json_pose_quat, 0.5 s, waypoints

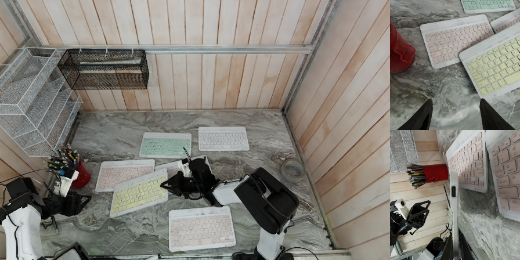R 263 50 99, 17 91 -37, -11 -35 -93, 5. L 210 337 136, 56 -34 -76, -31 -93 19, 60. Camera -119 -60 908, 63 -2 -78, -2 -100 0
{"right": {"position": [0.263, 0.050, 0.099], "rotation": [0.560, -0.822, 0.095, -0.039], "gripper": 0.005}, "left": {"position": [0.210, 0.337, 0.136], "rotation": [0.141, 0.930, -0.117, 0.317], "gripper": 0.060}}

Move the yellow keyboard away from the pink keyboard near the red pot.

{"right": {"position": [0.355, -0.069, 0.164], "rotation": [0.670, -0.738, 0.062, -0.056], "gripper": 0.000}, "left": {"position": [0.297, 0.218, 0.203], "rotation": [0.496, 0.814, 0.112, 0.280]}}
